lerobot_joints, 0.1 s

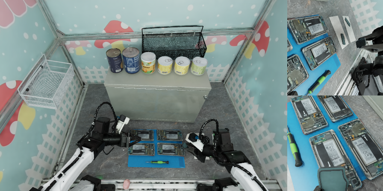R joints 8 46 26 -33 -42 -41, 191 -167 128, 36 71 -60, 89 -45 0, 26. L joints -18 59 35 -19 52 -22, 214 101 179, 20 -89 -42, -42 -46 78, 77. Camera -91 35 908, 62 3 -78, 2 -100 -3
{"right_j1.pos": 8.3, "right_j2.pos": 45.6, "right_j3.pos": 26.2, "right_j4.pos": -33.5, "right_j5.pos": -41.9, "right_j6.pos": -41.2, "right_grip.pos": 28, "left_j1.pos": -18.1, "left_j2.pos": 59.0, "left_j3.pos": 34.6, "left_j4.pos": -19.0, "left_j5.pos": 51.8, "left_j6.pos": -21.6, "left_grip.pos": 83}

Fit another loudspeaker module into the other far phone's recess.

{"right_j1.pos": 15.5, "right_j2.pos": 43.8, "right_j3.pos": 22.3, "right_j4.pos": -15.1, "right_j5.pos": -44.3, "right_j6.pos": -31.6, "right_grip.pos": 23, "left_j1.pos": -19.1, "left_j2.pos": 62.0, "left_j3.pos": 32.0, "left_j4.pos": -6.1, "left_j5.pos": 60.0, "left_j6.pos": -30.2, "left_grip.pos": 83}
